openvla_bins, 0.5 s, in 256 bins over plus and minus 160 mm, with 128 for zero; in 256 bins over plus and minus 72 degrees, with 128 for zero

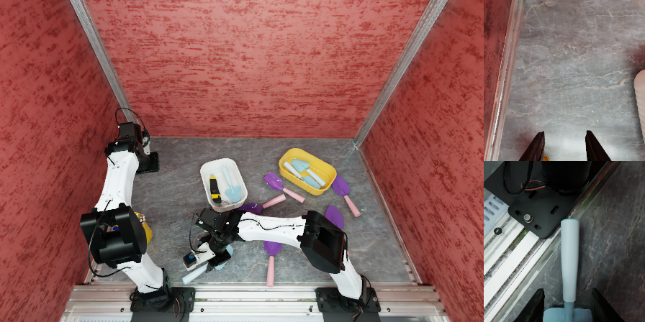R -124 349 781, -47 78 41, -61 -62 49, 39. L -343 24 864, -9 22 97, 98 -13 12, 36. Camera 887, 2 -63 -78

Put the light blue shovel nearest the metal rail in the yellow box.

122 138 134 128 128 128 113 128 128 128 128 128 128 105
